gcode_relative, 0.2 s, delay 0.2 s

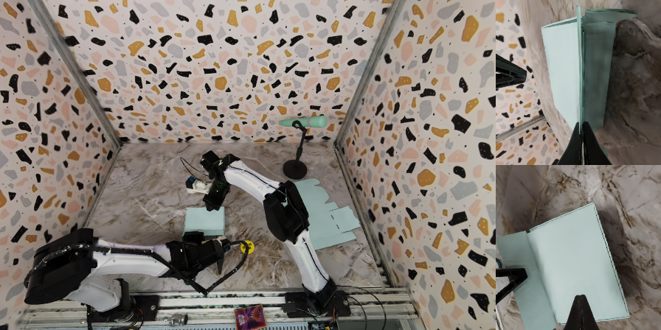R 306 58 98, -15 39 -91, 93 -27 -26, 0. L 212 94 67, 80 5 -60, -60 -2 -80, 1. Camera -142 -67 858, 66 -3 -75, -2 -100 1

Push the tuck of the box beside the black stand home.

T1 G91 G1 X5.8 Y16.9 Z-6.4 A-0.1 B-5.2 C5.7 S0.5
T2 G91 G1 X0.0 Y0.0 Z0.0 A0.0 B0.0 C0.0 S0.0
